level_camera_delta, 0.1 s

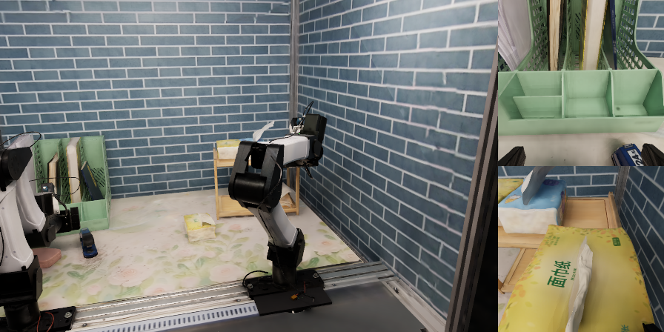R 137 320 1108, -17 37 91, 98 0 19, 68. L -604 475 1021, -29 22 93, 95 -1 30, 93. Camera 581, 0 30 96, 100 1 0

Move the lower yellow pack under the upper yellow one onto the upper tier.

R516485533498497501476 L500500500
